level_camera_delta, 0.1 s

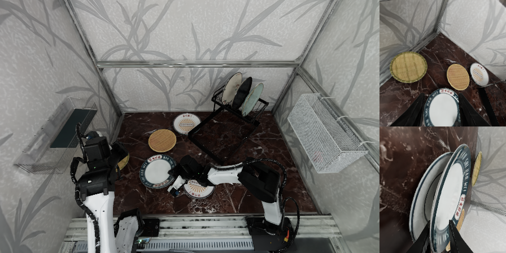R -99 832 360, -77 59 26, -56 -81 20, 24. L -306 583 364, -21 56 80, 79 -39 48, 48. Camera 883, 0 77 64, 100 0 0

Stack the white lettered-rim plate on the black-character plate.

R506505499497501491501 L503510509498503494499
